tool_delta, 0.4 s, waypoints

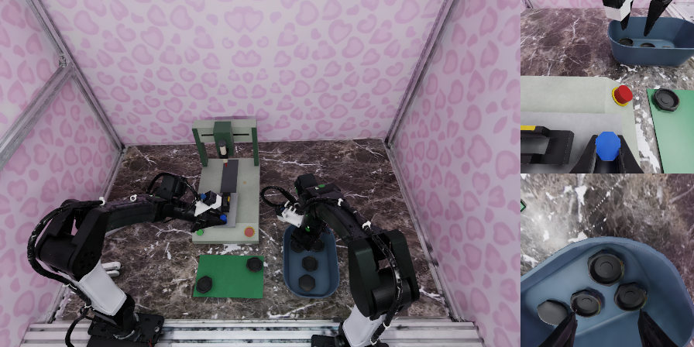R 113 821 394, -6 100 3, 59 1 81, 55. L -149 803 457, 88 48 0, 0 0 -100, 19. Camera 898, -3 78 62, 100 3 0

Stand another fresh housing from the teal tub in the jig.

R520501530499501502499 L500500500500500500495
